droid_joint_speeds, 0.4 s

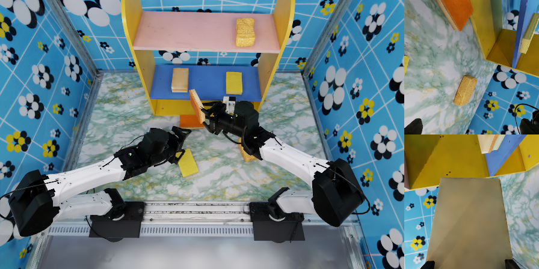R joints 36 74 42 21 -21 93, 300 -14 257, 54 82 -18, -20 -8 -98, 56. L joints -51 64 32 -1 -5 -99, 230 44 159, 60 -60 -54, 46 -30 84, 93. Camera -151 -25 899, 49 1 -87, 0 -100 0

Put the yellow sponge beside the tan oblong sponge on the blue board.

[-0.05, -0.31, -0.08, -0.53, 0.48, -0.65, 0.54, -0.77, 0.79, 0.59, -0.99, -0.92, -0.02, 0.01]
